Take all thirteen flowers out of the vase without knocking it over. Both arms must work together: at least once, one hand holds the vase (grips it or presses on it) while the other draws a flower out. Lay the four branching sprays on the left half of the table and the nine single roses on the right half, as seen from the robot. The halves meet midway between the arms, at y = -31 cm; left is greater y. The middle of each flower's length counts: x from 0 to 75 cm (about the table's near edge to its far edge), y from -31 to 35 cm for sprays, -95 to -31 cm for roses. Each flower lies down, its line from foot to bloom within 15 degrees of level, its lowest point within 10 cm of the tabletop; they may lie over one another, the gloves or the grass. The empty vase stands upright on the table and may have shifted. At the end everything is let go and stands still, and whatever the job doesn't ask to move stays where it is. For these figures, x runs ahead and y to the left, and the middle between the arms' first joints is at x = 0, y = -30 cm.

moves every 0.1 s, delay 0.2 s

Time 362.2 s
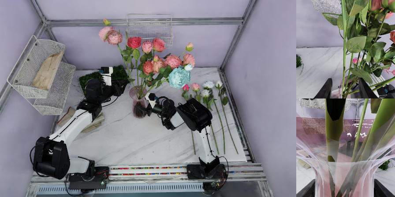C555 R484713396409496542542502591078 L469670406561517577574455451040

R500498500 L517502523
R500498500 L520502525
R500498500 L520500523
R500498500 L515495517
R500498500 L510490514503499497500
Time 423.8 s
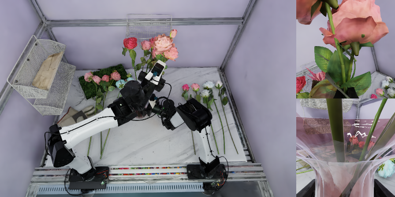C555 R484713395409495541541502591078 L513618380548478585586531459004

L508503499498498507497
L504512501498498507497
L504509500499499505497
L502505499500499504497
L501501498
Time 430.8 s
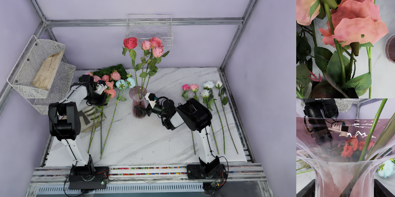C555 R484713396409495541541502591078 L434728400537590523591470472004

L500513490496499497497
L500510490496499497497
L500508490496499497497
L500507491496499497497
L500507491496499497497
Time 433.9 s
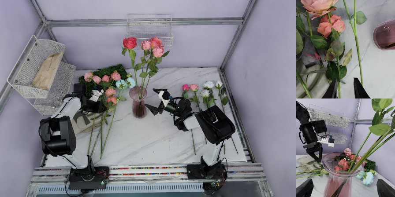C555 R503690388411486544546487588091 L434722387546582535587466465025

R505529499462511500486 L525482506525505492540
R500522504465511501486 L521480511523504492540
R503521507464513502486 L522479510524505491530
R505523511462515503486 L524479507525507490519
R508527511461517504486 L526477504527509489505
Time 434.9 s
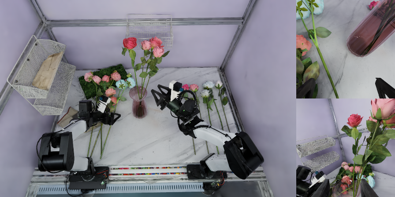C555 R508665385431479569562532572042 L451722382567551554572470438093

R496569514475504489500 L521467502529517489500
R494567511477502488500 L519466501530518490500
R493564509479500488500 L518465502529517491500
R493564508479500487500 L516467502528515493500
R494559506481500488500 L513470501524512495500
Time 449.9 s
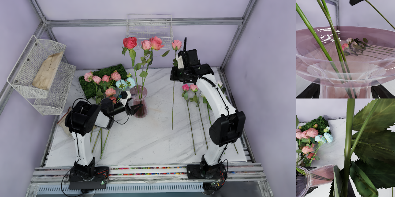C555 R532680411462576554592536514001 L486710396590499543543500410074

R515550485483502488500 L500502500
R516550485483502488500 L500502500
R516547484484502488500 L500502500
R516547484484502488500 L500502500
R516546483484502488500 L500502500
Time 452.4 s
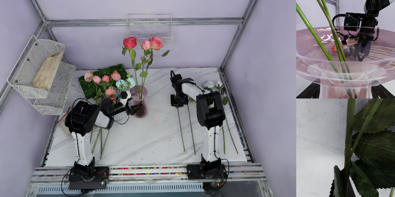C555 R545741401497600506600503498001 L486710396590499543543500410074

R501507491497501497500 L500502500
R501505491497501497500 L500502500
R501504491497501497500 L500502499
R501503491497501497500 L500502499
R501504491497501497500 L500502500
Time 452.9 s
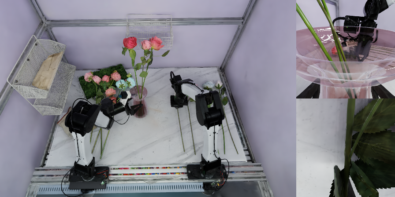C555 R545742401498600505600503498001 L486710396590499543543500410074

R502503491497501497500 L500502500
R502502493497501498500 L500502500
R503501495498501498500 L500502499
R502501496 L500502500
R501501498 L500502500
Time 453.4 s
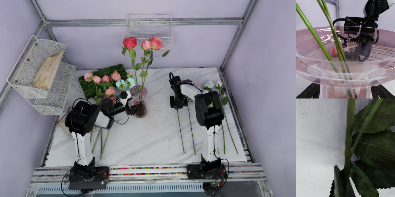C555 R545743399500600504600500497001 L486710396590499543543500410074

L500502500
L500502500
L500502500
L500502500
R500500500500500500526 L500502500
R500500500500500500526 L500502499
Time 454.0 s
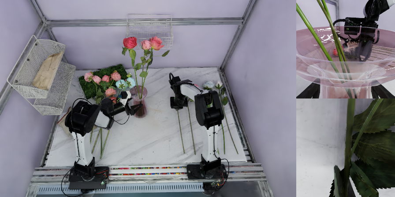C555 R545743399501600503600499497001 L486710396590499543543500410074

R500499500500500500517 L500502500
R500500500 L500502500
L500502500
L500502499
R499486500502500501500 L500502500
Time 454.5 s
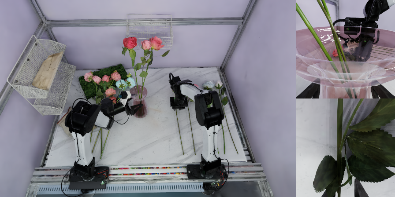C555 R545743399501600503600499497026 L486710396590499543543500410074

R499473500505500502500 L500502500
R495453501512501504500 L500502500
R491433503519501506500 L500502500
R486425506526502508500 L499502500
R484429509528502508500 L499502500
R481443510528503508500 L500502499
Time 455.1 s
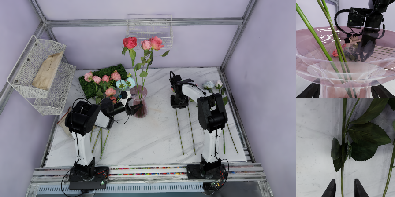C555 R543730397497599514600503497026 L486710396590499543543500410074

R479452513529504509500 L501502499
R475454516530504510500 L500502499
R472450520532504511500 L500502500
R467444524534504512500 L500502500
R464442525535504512500 L500502499
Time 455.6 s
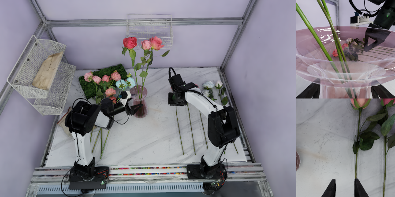C555 R535716396491591540599511498026 L486710396590499543543500410074

R461438524535504513500 L500502499
R459433523535504513500 L500502499
R457425521535505513500 L500502499
R457419518535506514500 L500502500
R472431516528506512500 L500502500
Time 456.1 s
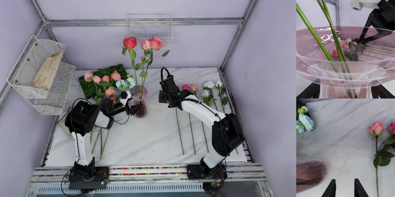C555 R517702399482571568598520505026 L486710396590499543543500410074

R475422515530507514500 L500502500
R475415513531507514500 L500502499
R480424511527506513500 L500502500
R479421510529506514500 L500502500
R484421512530507514500 L500502500
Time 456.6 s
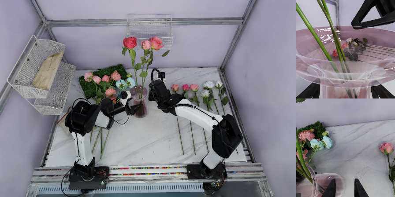C555 R505687400480551584597524508026 L486710396590499543543500410074

R488430513527507513500 L500502500
R490440514523505512500 L500502500
R496452516518505510500 L500502500
R497461516515504508500 L500502500
R496465514513503507500 L500502500
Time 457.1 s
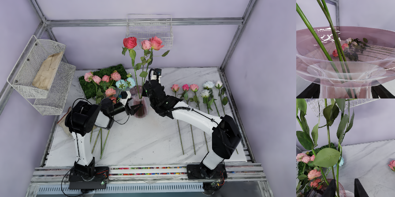C555 R501676403481533593595530509026 L486710396590499543543500410074

R496465514513502507500 L500502500
R498465512512502508500 L500502500
R499466509511501507500 L500502500
R501467507510501507500 L500502500
R502469506509501506500 L500502500
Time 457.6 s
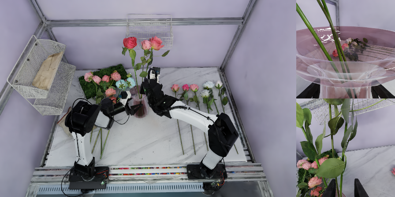C555 R499675405482528594595530509026 L486710396590499543543500410074

R502471506508501506500 L500502500
R502472506508501506500 L500502500
R501474504507501506500 L500502500
R501479503505501504500 L500502500
R502487501503501503500 L500502500
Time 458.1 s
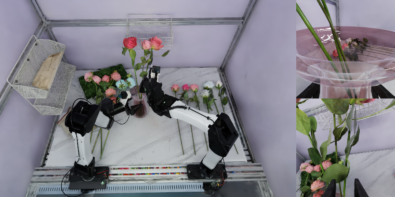C555 R498670406481522596594533511026 L486710396590499543543500410074

R502493500 L500502500
R502498500 L500502500
R502499499 L500502499
L500502500
L500502500
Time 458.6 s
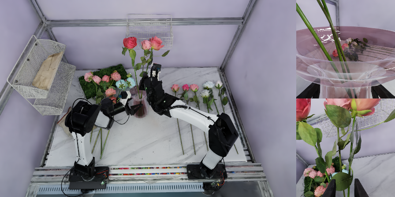C555 R498667407481519596593535511026 L486710396590499543543500410074

L500502500
hold
L500502499
L500502499
hold
R500503500 L500502500
R500504500 L500502500
R500504500 L500502500
R502495506 L500502500
R505486511 L500502500
R504481525 L500502500
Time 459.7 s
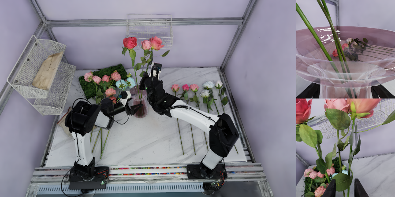C555 R499666407481519596593535511026 L486710396590499543543500410074

R500480535 L500502500
R495495529499498499500 L500502499
R488515530496496496500 L500502499
R484526532495496494500 L500502500
R482523534496496495500 L500502500
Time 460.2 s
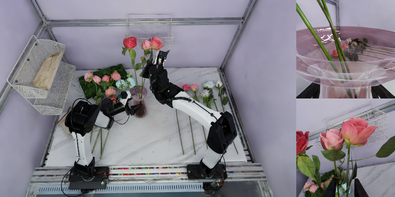C555 R504656417485515598592539508026 L486710396590499543543500410074

R484519532498496496500 L500502500
R488516524498497497500 L500502500
R488512518499497498500 L500502500
R489510512499497498500 L500502500
R490510508499497498500 L500502500
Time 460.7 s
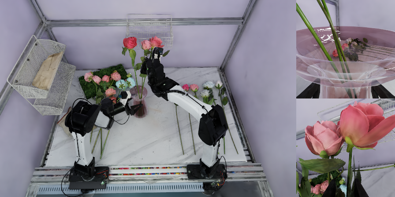C555 R500660427483518597593537509026 L486710396590499543543500410074

R491511507499497498493 L500502500
R492512506498497497493
R492512506498498497495 L500502499
R492511506499498498500
R493511505499498498500 L500502499
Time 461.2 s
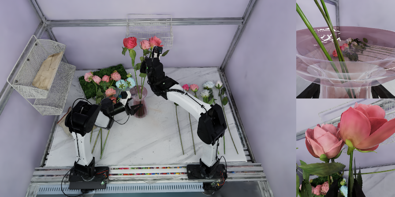C555 R499659428483518597593537510019 L486710396590499543543500410074

R495508503 L500502500
R498502501500499500482 L500502500
R500498500501500500482 L500502500
R500498500501500501495 L500502500
R501498500 L500502500
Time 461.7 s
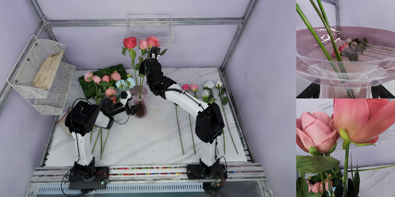C555 R497663429481520596593535511003 L486710396590499543543500410074

R501498500 L500502500
R501498500
R502488504 L500502500
R504478508 L500502500
R507459507504501501499 L500502500
R509449504506500501499 L500502500
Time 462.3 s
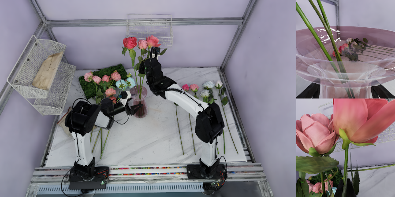C555 R498660430481519596593535512002 L486710396590499543543500410074

R511445492510500501499 L500502500
R512445482512500501499 L500502500
R515443471515500501499 L500502499
R520430462519500503500 L500502499
R524423457520501505500 L500502499
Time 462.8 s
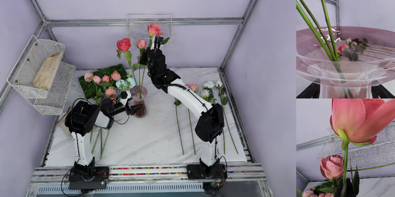C555 R500644430480508598592535516002 L486710396590499543543500410074

R517439466516501504500 L500502500
R515445467514501504500 L500502500
R513452477509502501500 L500502499
R514451482506502500500 L500502499
R516446487504502500500 L500502500
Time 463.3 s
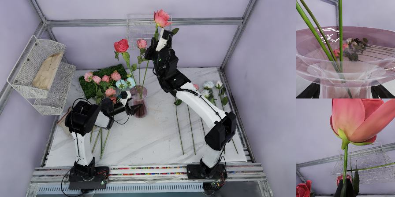C555 R506620418480488597590536523002 L486710396590499543543500410074

R515448490 L500502500
R509466497 L500502500
R502486504494500495500 L500502500
R498501509492500493500 L500502500
R498504508491500493500 L500502500
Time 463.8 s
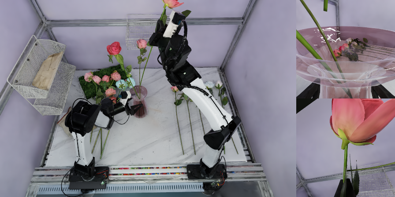C555 R512595413482476595588539526001 L486710396590499543543500410074

R497507505492500494500 L500502499
R497509503494499495500 L500502500
R497514502494499496500 L500502499
R497514502495499496500 L500502500
R497512502496499497500 L500502500
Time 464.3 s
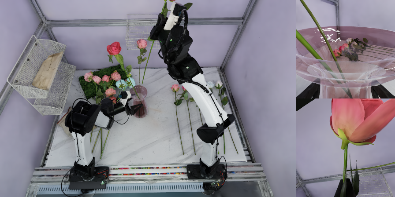C555 R512594415483480597590537524001 L486710396590499543543500410074

R497511502496499497500 L500502499
R497509501497499498500 L500502499
R498505500 L500502500
R499502500 L499502500
L500502500
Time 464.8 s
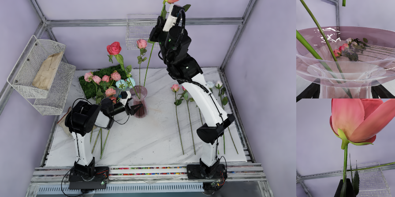C555 R511597416482484597591535523001 L486710396590499543543500410074

R501498498 L500502499
R501497498 L500502499
R502497498 L500502499
R503494497 L500502499
R503494497 L500502499
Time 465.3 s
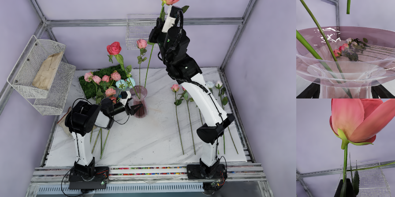C555 R511598416481486597591535523001 L486710396590499543543500410074

R502494497 L500502500
R502494497 L500502500
R505497496498499499500 L500502499
R506499496494499498500 L500502499
R510512493490497495500 L500502500
R509530494486495493500 L500502500
R504557499481494489500 L500502500
R502563498481493489500 L500502500
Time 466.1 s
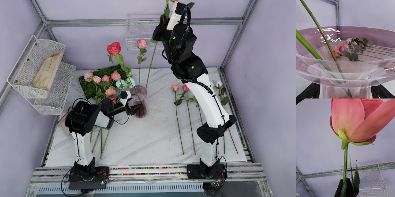C555 R515596413479489597591535523001 L486710396590499543543500410074

R500544497487494493500 L500502500
R502537494489494495500 L500502500
R504535493490494495500 L500502500
R506540493489494495500 L500502500
R506543494489494494500 L500502499
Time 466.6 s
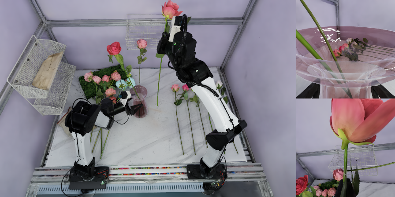C555 R518616411472512595593528524001 L486710396590499543543500410074

R505545495488494494500
R504547495487494494500 L500502500
R504548496487495494500 L500502499
R504549496486495493500
R504549496486495493500 L500502500
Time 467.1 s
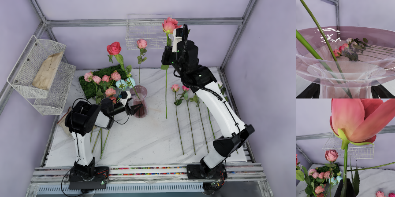C555 R521632410468526591593526525001 L486710396590499543543500410074

R504549498486496493500 L500502500
R504551498486496493500 L500502500
R505550498486496493500 L500502499
R505550499485497492500 L500502500
R505550500485497492500 L500502500
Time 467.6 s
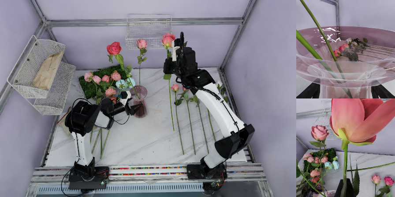C555 R523652410467546583594524524001 L486710396590499543543500410074

R503552502485498491500 L500502500
R503561505482498490500 L500502499
R502566507480499489500 L500502500
R503567507480499489500 L500502500
R504565507480500489500 L500502500
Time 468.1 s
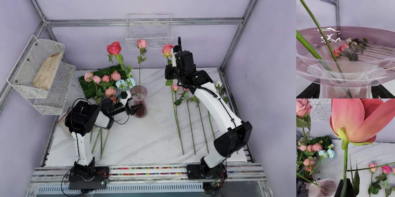C555 R525664410470559575595521522001 L486710396590499543543500410074

R505562507481501490500 L500502499
R505560507481502490500 L500502500
R505557507482503490499 L500502500
R505553508483504490499 L500502500
R505549508484504491499 L500502500
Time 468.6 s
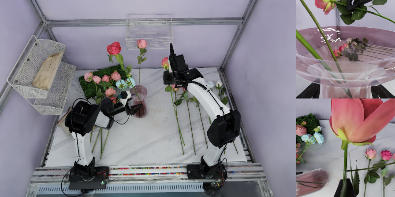C555 R526686413478577560597515516002 L486710396590499543543500410074

R507550508484506491499 L500502500
R509552508484507490499 L500502500
R510553507484508490499 L500502500
R511554505486509491499 L500502500
R512555502487509492499 L500502500
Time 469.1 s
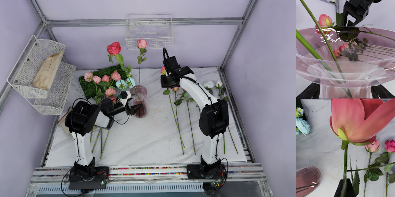C555 R526703417486588546599510510002 L486710396590499543543500410074

R512554500488509492499 L500502500
R511557499489508493499 L500502499
R510558498490507494499 L500502499
R510555497492506494499 L500502500
R509540498494504495499 L500502500
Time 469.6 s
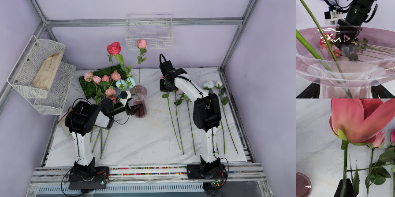C555 R527719418494593537600506501002 L486710396590499543543500410074

R507534499496503495499 L500502500
R507531500496503496499 L500502500
R507534498495503495499 L500502500
R508535496494502495499 L500502500
R508533495495502495499 L500502499
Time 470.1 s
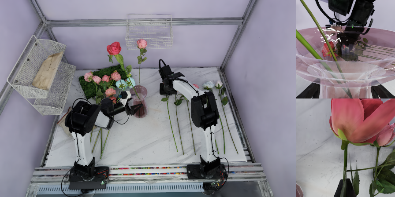C555 R527728419495594535600506498002 L486710396590499543543500410074

R508529495495502495499 L500502500
R508527496495502495499 L500502500
R508528496495502495499 L500502499
R508529495495502495499 L500502500
R508529494495501495499 L500502500
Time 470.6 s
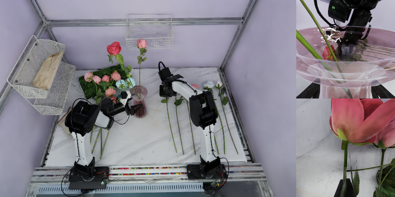C555 R527732419495594534600506497002 L486710396590499543543500410074

R508526493495501495499 L500502500
R508523493495501495499 L500502499
R508521494495501495499 L500502499
R508520494494501495499 L500502500
R508520493494501495499 L500502500
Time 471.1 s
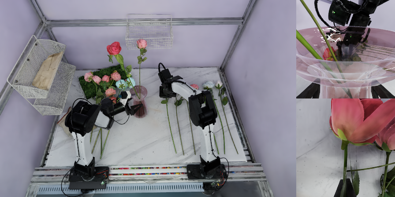C555 R528734419495594534600506497002 L486710396590499543543500410074

R508518494495501495499 L500502500
R507515493495501496499 L500502499
R506514492495501497499 L500502499
R505513491494500497499 L500502500
R504512490494500498499 L500502500
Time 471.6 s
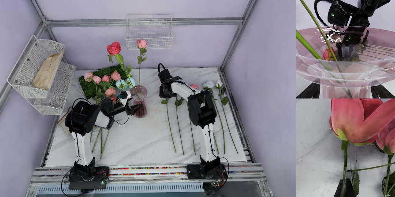C555 R528736421498593536600504496002 L486710396590499543543500410074

R504512490494500498499 L500502500
R504511489494500499499 L500502500
R504511488494500499499 L500502499
R504511488494500499499
R504511488494500499499 L500502500
R504511489494500499499 L500502500
R504510489494500499499 L500502500
R503510489494500499499 L500502500
R503510489494500499499
R503510489494500499499 L500502500
R503510489494500499525 L500502500
R503510489495500499525 L500502499
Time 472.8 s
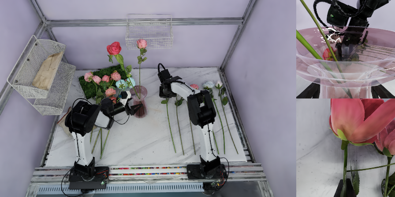C555 R528736421499593536600503496002 L486710396590499543543500410074

R502507491496500499517 L500502499
R495486506505500503500 L500502500
R490476516509499505500 L499502500
R491477516509499504500 L500502500
R491465510510498505500 L500502499
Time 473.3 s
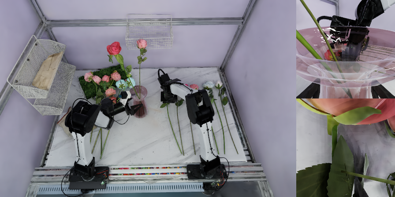C555 R532745414504597523600497495026 L486710396590499543543500410074

R492454505511498506500 L500502499
R492438497514495509500 L500502499
R493433489514492511500
R490438485515489514500 L500502499
R486444486517487515500 L500502500
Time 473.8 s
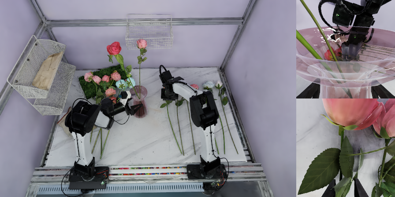C555 R531730412496595532600505497026 L486710396590499543543500410074

R482454488518486516515 L500502500
R479459491518485517515 L500502499
R475459494520485517508 L500502499
R471458495521485518500 L500502500
R466452492522486518500 L500502500
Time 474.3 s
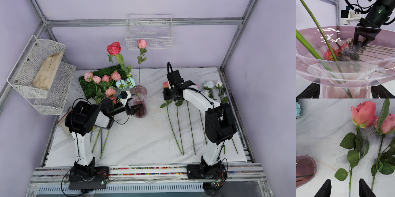C555 R527713404473585545596523513040 L486710396590499543543500410074

R460447488523486519500 L500502500
R455442483523485519500 L500502500
R455439480523485520500 L500502500
R459444484522486520500 L500502500
R462450487521486519500 L500502499
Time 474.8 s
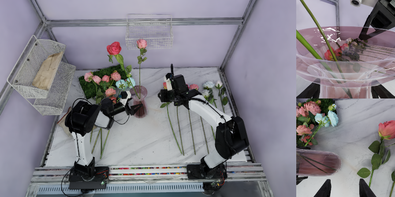C555 R515698396450567555586537535040 L486710396590499543543500410074

R469465496517489515500 L500502499
R475475502513492512500 L500502500
R480481506511494509500 L500502500
R482485506510496508500 L500502499
R483490506508496506500 L500502499
